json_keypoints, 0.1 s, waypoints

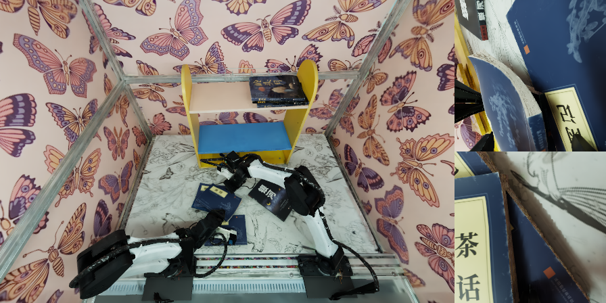R 329 73 35, 0 40 -92, 70 -65 -28, 0. L 186 108 44, 67 -44 -60, -50 33 -80, 60. Camera -126 66 883, 64 1 -77, -1 -100 -2
{"right": {"points": [328.7, 25.1, 144.9, 321.6, 79.3, 37.7, 335.6, 66.3, 32.0]}, "left": {"points": [105.3, 160.8, 116.2, 166.1, 121.5, 12.5, 205.6, 95.0, 76.3]}}

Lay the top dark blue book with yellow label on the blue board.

{"right": {"points": [323.8, 25.0, 147.0, 314.2, 79.4, 40.0, 328.3, 66.5, 34.0]}, "left": {"points": [117.1, 152.2, 123.0, 178.7, 107.3, 21.9, 216.2, 81.6, 88.2]}}
